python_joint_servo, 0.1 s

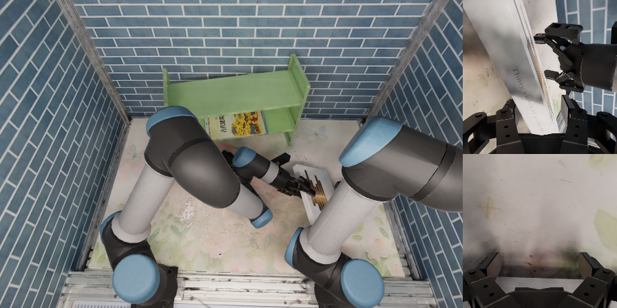R joints -214 -75 126 31 -263 -136, 299 -382 16, 4 -17 -98, -98 -19 0, 85. L joints -237 -53 121 -207 -132 -57, 310 -223 101, -25 -84 -49, -18 -46 87, 44. Camera -113 29 1000, 55 3 -83, 2 -100 -2
right.servo_j([-3.739, -1.301, 2.196, 0.545, -4.590, -2.372])
right.gripper.move(0.085)
left.servo_j([-4.133, -0.922, 2.103, -3.607, -2.302, -1.003])
left.gripper.move(0.044)

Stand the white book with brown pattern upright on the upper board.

left.servo_j([-4.130, -0.912, 2.104, -3.641, -2.287, -1.134])
left.gripper.move(0.037)
